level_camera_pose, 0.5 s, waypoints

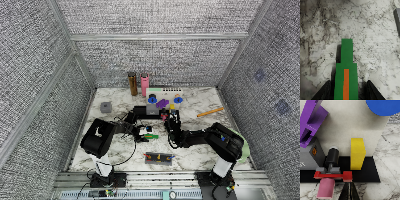R 143 800 487, 1 37 93, 100 0 -1, 3. L -24 873 375, 71 70 -2, -3 -1 -100, 55. Camera 887, 0 78 63, 100 1 0
R536700372501537593600500499003 L494718344571570498497499400055

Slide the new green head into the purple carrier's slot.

R536700372501537593600500499002 L494719345571570499497501400056
